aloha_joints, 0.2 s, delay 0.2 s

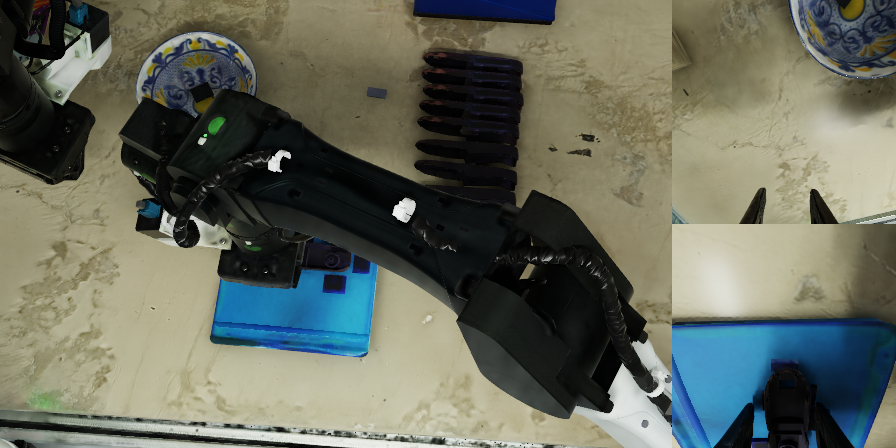R joints 60 140 124 -77 3 -23, 240 91 37, 0 -6 -100, 99 -14 1, 43. L joints -3 97 76 -69 0 22, 307 289 107, 0 0 -100, -42 -91 0, 29. Camera 3 2 860, 31 4 -95, 1 -100 -4
[-0.045, 1.691, 1.334, -1.197, 0.004, 0.388, 0.31, 1.049, 2.444, 2.168, -1.345, 0.047, -0.394, 0.47]

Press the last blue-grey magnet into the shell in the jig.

[-0.064, 1.719, 1.375, -1.205, 0.006, 0.402, 0.36, 1.048, 2.427, 2.273, -1.438, 0.043, -0.396, 0.47]
